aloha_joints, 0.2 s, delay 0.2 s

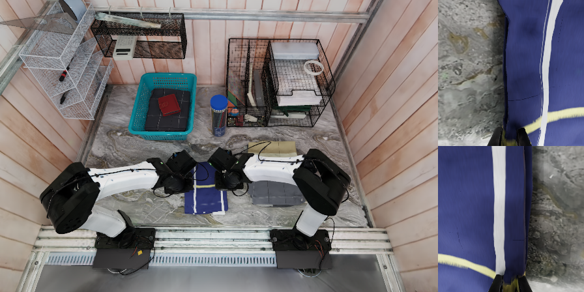R joints 54 96 52 -29 2 50, 197 -35 25, 19 22 -96, 8 -98 -20, 9. L joints -48 81 39 -31 -3 -54, 187 110 29, 23 -17 -96, 9 -98 20, 9. Camera -182 -14 909, 53 0 -85, 1 -100 1
[-0.840, 1.407, 0.673, -0.541, -0.059, -0.939, 0.10, 0.949, 1.674, 0.904, -0.502, 0.037, 0.874, 0.10]

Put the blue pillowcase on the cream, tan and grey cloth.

[-0.874, 1.319, 0.936, -0.823, -0.026, -0.997, 0.00, 0.944, 1.523, 1.117, -0.773, -0.018, 0.875, 0.00]
